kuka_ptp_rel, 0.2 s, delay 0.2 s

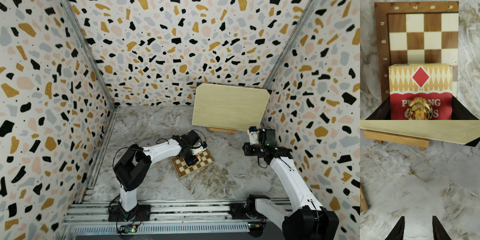R joints -5 62 49 -43 -2 -4, 281 -320 158, 57 0 -82, 0 -100 0, 37. L joints -48 107 74 -38 7 16, 264 -18 67, 13 -34 -93, -91 -41 3, 66. Camera -117 75 888, 63 -3 -77, -2 -100 2

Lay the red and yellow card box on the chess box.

R: GRIP(36.9)
L: PTP_REL {A1 0.01, A2 0.37, A3 -0.89, A4 1.23, A5 0.02, A6 0.26}
L: GRIP(54.4)
